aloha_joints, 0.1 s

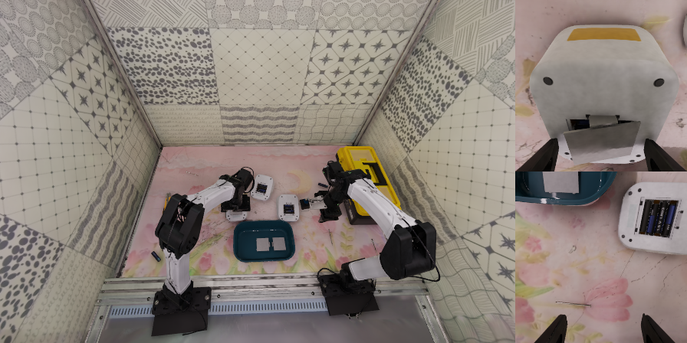R joints 8 82 66 -71 -11 -83, 239 -234 139, 1 21 -98, 100 2 1, 65. L joints -35 113 80 -51 -8 -33, 332 102 51, 16 3 -99, -2 -100 -3, 75. Camera -110 63 902, 60 -7 -80, -9 -100 2
[-0.604, 1.964, 1.397, -0.888, -0.139, -0.573, 0.82, 0.143, 1.429, 1.146, -1.237, -0.198, -1.449, 0.70]

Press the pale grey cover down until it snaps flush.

[-0.601, 1.858, 1.385, -0.860, -0.145, -0.569, 0.82, 0.474, 1.398, 1.128, -1.196, -0.116, -1.096, 0.71]
